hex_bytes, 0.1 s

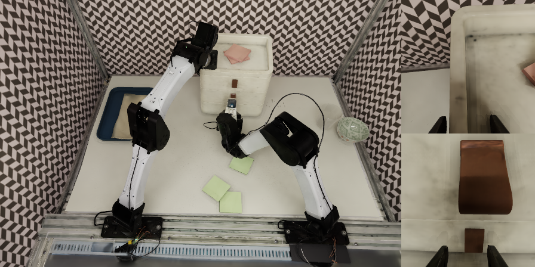R 104 809 661, 9 27 96, 100 0 -10, 41. L 2 604 755, 9 64 76, 99 0 -12, 45. Camera 859, -2 82 57, 100 2 0

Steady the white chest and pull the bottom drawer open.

8057FF81A80080080091B7EA7FC80B7FD7F57FC82F
